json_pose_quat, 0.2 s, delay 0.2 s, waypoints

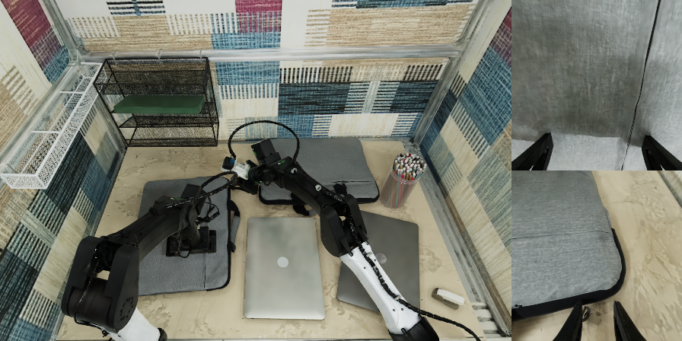R 523 128 41, 22 75 -62, 97 -17 15, 29. L 273 232 46, 7 0 -100, 6 -100 0, 87. Camera -124 40 876, 64 1 -77, -1 -100 -3
{"right": {"position": [0.523, 0.128, 0.041], "rotation": [0.226, -0.666, -0.604, -0.373], "gripper": 0.029}, "left": {"position": [0.273, 0.232, 0.046], "rotation": [0.001, -0.999, -0.032, -0.033], "gripper": 0.087}}

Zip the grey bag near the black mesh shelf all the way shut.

{"right": {"position": [0.522, 0.128, 0.031], "rotation": [0.228, -0.671, -0.604, -0.365], "gripper": 0.028}, "left": {"position": [0.275, 0.229, 0.038], "rotation": [-0.001, -0.999, -0.033, -0.037], "gripper": 0.088}}
